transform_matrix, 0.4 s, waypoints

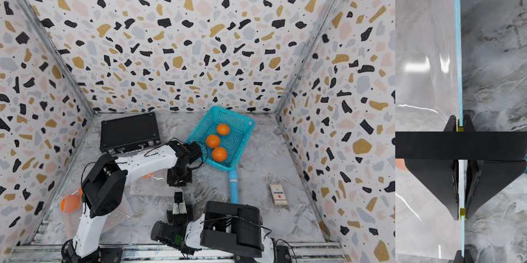R 213 0 22, 95 5 -32, 5 -100 1, 1. L 262 1 37, -7 1 -100, 4 -100 -1, 5. Camera -57 -55 792, 64 -2 -77, -1 -100 2
right matrix: 0.321 0.054 0.946 0.213 0.029 -0.998 0.047 0.000 0.947 0.013 -0.322 0.022; gripper: 0.001
left matrix: 0.997 0.035 -0.068 0.262 0.036 -0.999 0.008 0.001 -0.068 -0.011 -0.998 0.037; gripper: 0.005

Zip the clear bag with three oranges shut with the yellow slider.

right matrix: 0.320 0.054 0.946 0.213 0.030 -0.998 0.047 0.000 0.947 0.013 -0.322 0.022; gripper: 0.000
left matrix: 0.986 0.043 -0.159 0.230 0.044 -0.999 0.001 0.000 -0.159 -0.008 -0.987 0.035; gripper: 0.000
